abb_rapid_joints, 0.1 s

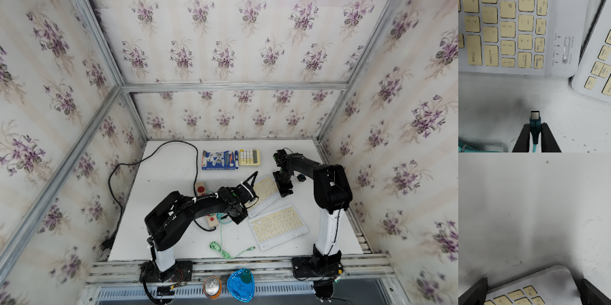R joints 12 120 82 -53 3 96, 369 -231 13, 0 -4 -100, -99 -11 0, 90. L joints -53 104 65 -37 0 -1, 217 9 38, 14 -18 -97, -80 -60 -1, 9. Camera -131 71 892, 65 -3 -76, -3 -100 1
T_ROB_R: MoveAbsJ [12.0,120.1,82.0,-53.0,2.7,95.7], vmax, fine, tool0;
T_ROB_R: g_MoveTo 90.0;
T_ROB_L: MoveAbsJ [-53.3,104.3,64.9,-37.5,-0.4,-1.0], vmax, fine, tool0;
T_ROB_L: g_MoveTo 9.2;

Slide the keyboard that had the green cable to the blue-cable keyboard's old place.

T_ROB_R: MoveAbsJ [10.7,117.3,84.1,-58.4,0.1,92.8], vmax, fine, tool0;
T_ROB_L: g_MoveTo 0.0;
